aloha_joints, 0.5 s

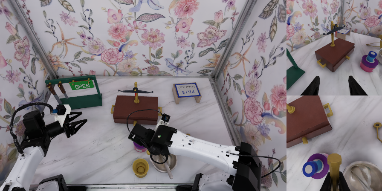R joints 63 77 62 -61 35 84, 205 -113 154, 59 -9 -81, -38 -91 -18, 13. L joints 16 56 29 0 67 24, 275 224 211, 60 -78 -18, -79 -61 1, 48. Camera -144 -53 865, 64 0 -77, -1 -100 0
[0.280, 0.977, 0.505, -0.005, 1.162, 0.422, 0.51, 1.096, 1.343, 1.075, -1.063, 0.604, 1.474, 0.14]

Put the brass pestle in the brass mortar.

[0.280, 0.977, 0.505, -0.005, 1.162, 0.422, 0.51, 1.453, 1.400, 1.072, -1.065, 0.865, 1.436, 0.00]
